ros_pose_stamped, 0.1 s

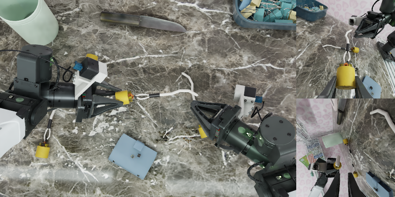R 308 -120 126, 59 72 -36, -40 -12 -91, 14. L 331 59 125, -1 -96 -29, -91 -12 39, 31. Camera 225 4 768, 16 -2 -99, -1 -100 2
right_pose: {position: {x: 0.3085, y: -0.1203, z: 0.1263}, orientation: {x: -0.737, y: 0.367, z: -0.128, w: 0.553}}
right_gripper: {position: 0.0144}
left_pose: {position: {x: 0.3311, y: 0.0590, z: 0.1247}, orientation: {x: 0.674, y: -0.438, z: 0.321, w: 0.500}}
left_gripper: {position: 0.0307}

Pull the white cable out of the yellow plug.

right_pose: {position: {x: 0.3096, y: -0.1187, z: 0.1352}, orientation: {x: -0.734, y: 0.354, z: -0.137, w: 0.563}}
right_gripper: {position: 0.0149}
left_pose: {position: {x: 0.3309, y: 0.0590, z: 0.1248}, orientation: {x: 0.674, y: -0.438, z: 0.321, w: 0.500}}
left_gripper: {position: 0.0000}
